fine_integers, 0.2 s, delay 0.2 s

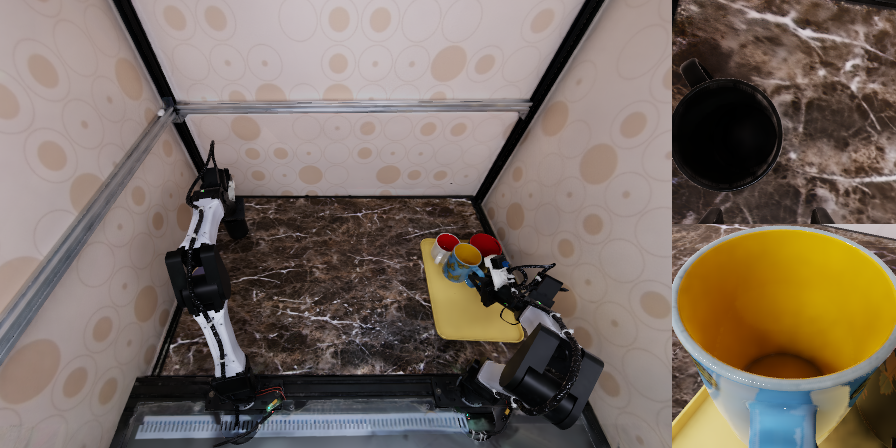R 292 -371 119, 81 40 -43, 44 -90 -2, 16. L 525 405 161, 55 6 -83, 11 -99 0, 37. Camera -123 69 885, 63 -1 -77, -1 -100 1
29203,-37095,11918,-24063,-5390,-15057,1577,52491,40501,16081,-29714,-1702,-9044,3743

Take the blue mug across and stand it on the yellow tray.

29563,-37453,10606,-23937,-6359,-15627,0,54322,40761,14701,-29532,-1565,-9481,3816
